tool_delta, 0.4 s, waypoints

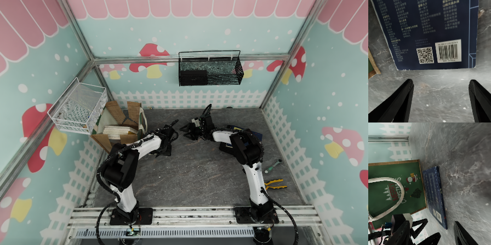R -8 811 591, -88 41 23, 39 91 -13, 55. L -145 846 467, -16 95 27, 98 17 -3, 70. Camera 890, 0 77 64, 100 0 0

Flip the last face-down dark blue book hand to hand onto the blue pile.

R500500500500500500499 L558511518513546497501
